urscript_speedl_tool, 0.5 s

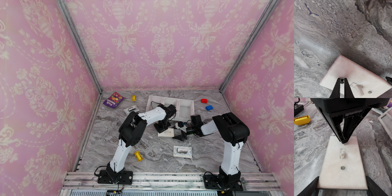R 167 874 419, -92 38 5, 6 2 100, 70. L 79 856 427, 0 100 0, 87 1 49, 5. Camera 897, -2 76 65, 100 3 0

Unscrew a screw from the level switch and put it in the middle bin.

speedl(in_tool([0.000, 0.000, 0.000, 0.00, 0.00, 0.00]), a=5) # right
rq_move(124) # right
speedl(in_tool([-0.001, 0.000, -0.019, 0.00, 0.00, -0.98]), a=5) # left
rq_move(255) # left
